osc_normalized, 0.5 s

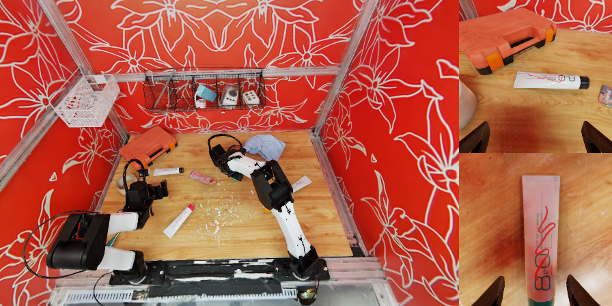R 434 -81 34, 41 -23 -88, -52 -85 -2, 66. L 353 300 82, 88 6 -46, 9 -99 5, 94. Camera -146 -60 888, 64 1 -77, -2 -100 -3

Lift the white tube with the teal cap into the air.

[0.023, -0.017, -0.048, 0.000, 0.000, 0.000, -0.03, 0.000, 0.000, 0.000, 0.000, 0.000, 0.000, -1.00]
